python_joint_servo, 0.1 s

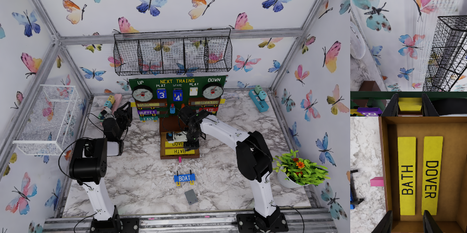R joints 37 123 100 -59 -10 -52, 336 -15 74, -1 23 -97, 100 -1 -1, 42. L joints 1 115 50 66 16 -90, 520 264 171, 96 -27 0, 0 0 100, 29. Camera -89 36 945, 57 0 -82, -3 -100 -2
right.servo_j([0.644, 2.143, 1.744, -1.036, -0.173, -0.907])
right.gripper.move(0.042)
left.servo_j([0.009, 2.013, 0.866, 1.150, 0.285, -1.574])
left.gripper.move(0.029)

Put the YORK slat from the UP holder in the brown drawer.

left.servo_j([0.033, 2.012, 0.863, 1.153, 0.303, -1.572])
left.gripper.move(0.018)
